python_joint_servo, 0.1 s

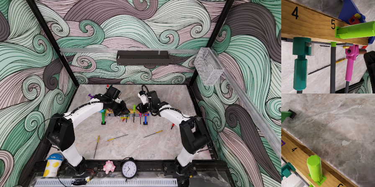R joints 27 96 64 -14 -20 6, 373 -49 149, 43 61 -67, 57 -76 -32, 39. L joints -29 100 79 -43 29 -60, 319 29 164, 10 -62 -78, 37 -71 61, 18. Camera -134 -53 896, 65 -1 -76, 0 -100 1
right.servo_j([0.473, 1.684, 1.124, -0.249, -0.357, 0.111])
right.gripper.move(0.039)
left.servo_j([-0.503, 1.745, 1.384, -0.750, 0.511, -1.054])
left.gripper.move(0.018)

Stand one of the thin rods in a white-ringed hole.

right.servo_j([0.467, 1.645, 1.121, -0.266, -0.404, 0.100])
right.gripper.move(0.040)
left.servo_j([-0.470, 1.659, 1.452, -0.941, 0.510, -0.975])
